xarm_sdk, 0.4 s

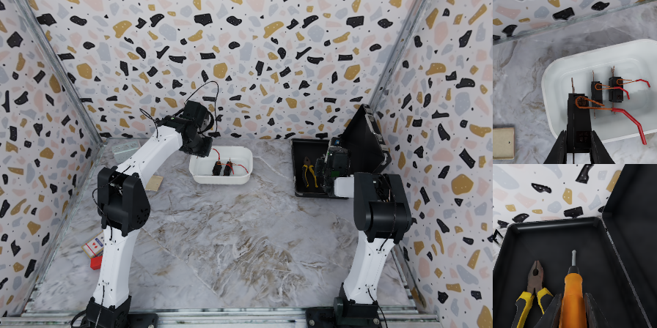R 528 -363 90, 85 -19 -49, -22 -98 1, 20. L 528 111 159, 50 -11 -86, -25 -97 -3, 23. Camera -145 -12 855, 66 -4 -75, -3 -100 3
right.set_servo_cartesian([527.8, -362.7, 90.4, 179.3, -60.7, -12.1])
right.set_gripper_position(184)
left.set_servo_cartesian([527.6, 110.7, 159.0, -178.2, -30.8, -15.5])
left.set_gripper_position(212)

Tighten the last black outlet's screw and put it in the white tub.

right.set_servo_cartesian([556.6, -370.3, 106.6, 179.6, -69.0, -8.7])
right.set_gripper_position(0)
left.set_servo_cartesian([535.3, 108.9, 169.6, -179.7, -33.4, -14.2])
left.set_gripper_position(0)
